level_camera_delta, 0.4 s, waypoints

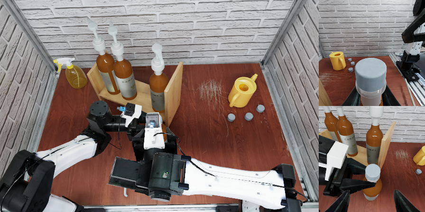R -29 572 254, -2 45 89, 100 -2 3, 64. L -32 642 315, 100 1 -4, -4 0 -100, 29. Camera 892, -3 86 52, 100 3 0

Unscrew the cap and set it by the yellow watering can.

R501515528500500500499 L500500500500500500471
